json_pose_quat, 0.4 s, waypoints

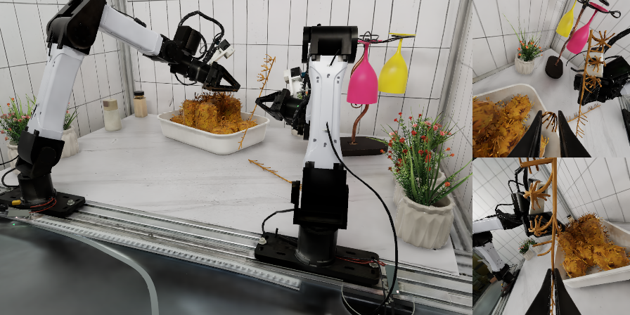R 427 -82 165, 24 97 6, 79 -16 -59, 3. L 477 12 192, 34 -85 -41, -79 -50 36, 20. Camera -503 -342 385, 87 31 -37, 34 -94 -1
{"right": {"position": [0.427, -0.082, 0.165], "rotation": [0.606, -0.643, -0.232, -0.406], "gripper": 0.003}, "left": {"position": [0.477, 0.012, 0.192], "rotation": [0.387, 0.776, -0.320, 0.382], "gripper": 0.020}}

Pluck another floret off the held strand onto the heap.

{"right": {"rotation": [0.606, -0.643, -0.233, -0.406], "gripper": 0.000}, "left": {"position": [0.507, 0.085, 0.193], "rotation": [0.310, 0.777, -0.335, 0.434], "gripper": 0.000}}
